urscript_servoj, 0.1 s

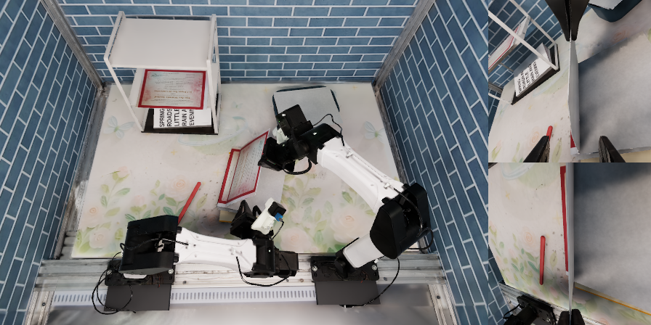R joints 31 90 74 -49 -24 50, 282 -59 179, 13 55 -82, -20 -80 -57, 2. L joints -91 109 74 -64 -69 -60, 150 -19 161, 94 3 -34, -19 -78 -59, 40. Camera -123 17 963, 46 -3 -89, -2 -100 2
servoj([0.5467, 1.5666, 1.2845, -0.8503, -0.4219, 0.8677]) # right
rq_move(250) # right
servoj([-1.5935, 1.9038, 1.2997, -1.1256, -1.2125, -1.0532]) # left
rq_move(145) # left

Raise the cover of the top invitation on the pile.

rq_move(255) # right
servoj([-1.5932, 1.8906, 1.3013, -1.1250, -1.2107, -1.0506]) # left
rq_move(144) # left
